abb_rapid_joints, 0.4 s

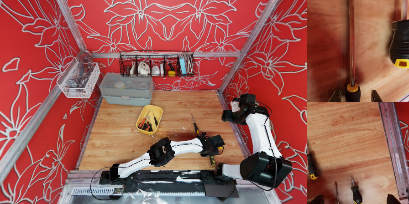R joints -16 77 75 -63 -2 -3, 292 -394 215, 41 -11 -91, -24 -97 1, 70. L joints -75 151 133 -40 3 -77, 149 -304 22, 7 -50 -87, -1 -87 50, 35. Camera -124 78 890, 64 1 -77, 0 -100 -1
T_ROB_R: MoveAbsJ [-15.9,76.6,74.6,-63.4,-1.9,-3.0], vmax, fine, tool0;
T_ROB_R: g_MoveTo 70.1;
T_ROB_L: MoveAbsJ [-75.2,151.5,132.5,-40.4,3.3,-77.0], vmax, fine, tool0;
T_ROB_L: g_MoveTo 35.1;

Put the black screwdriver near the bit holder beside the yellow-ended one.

T_ROB_R: g_MoveTo 70.4;
T_ROB_L: MoveAbsJ [-72.8,138.2,123.1,-47.2,3.2,-76.2], vmax, fine, tool0;
T_ROB_L: g_MoveTo 35.9;
